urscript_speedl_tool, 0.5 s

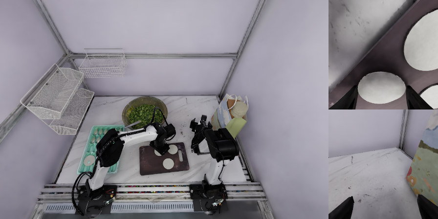R 263 793 546, 32 19 93, 95 -2 -32, 93. L -29 845 357, -1 100 0, 77 0 -64, 65. Camera 876, 0 77 64, 100 0 0

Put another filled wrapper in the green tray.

speedl(in_tool([0.000, 0.000, 0.000, 0.00, 0.00, 0.00]), a=5) # right
rq_move(0) # right
speedl(in_tool([0.003, 0.001, -0.014, 0.00, 0.00, 0.00]), a=5) # left
rq_move(84) # left
